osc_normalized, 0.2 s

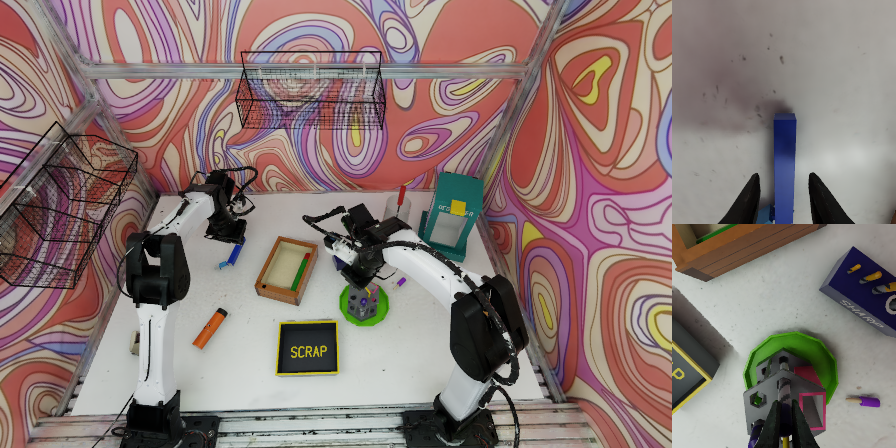R 314 -111 128, 18 19 -96, 76 -65 1, 10. L 503 242 47, 17 -5 -98, -24 -97 1, 32. Camera -124 -49 874, 64 -2 -77, -3 -100 0

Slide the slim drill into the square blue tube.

[0.000, -0.001, 0.158, 0.000, 0.000, 0.000, 0.85, 0.000, 0.000, 0.000, 0.000, 0.000, 0.000, 0.26]
